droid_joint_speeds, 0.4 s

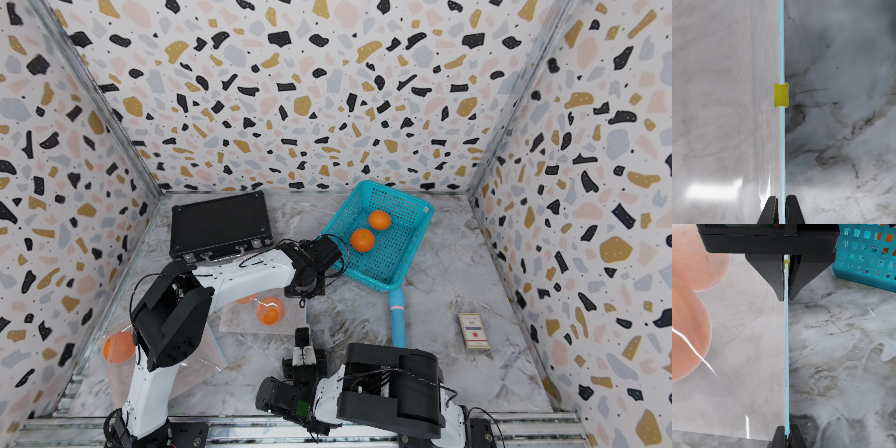R joints 79 117 42 21 68 52, 213 3 19, 95 5 -32, 6 -100 1, 1. L joints -46 124 92 -47 -15 -47, 342 8 34, 32 4 -95, 5 -100 -2, 2. Camera -57 -55 792, 64 -2 -77, -1 -100 2

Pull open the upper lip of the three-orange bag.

[0.00, 0.00, 0.00, 0.00, 0.00, 0.00, 1.00, 0.00, -0.01, -0.02, 0.02, 0.00, 0.00, 1.00]
